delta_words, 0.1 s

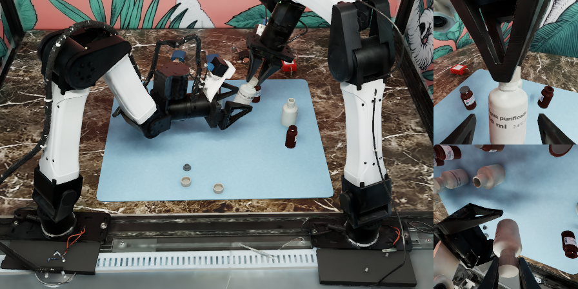R 87 703 887, -38 91 -18, 92 39 1, 22. L 55 757 874, 90 19 39, 40 -1 -92, 70. Camera 862, 0 72 69, 100 0 0

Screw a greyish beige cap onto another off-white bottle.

R left 4 near 1 tipleft 1 close 22 L up 2 away 1 tipaway 0 open 1
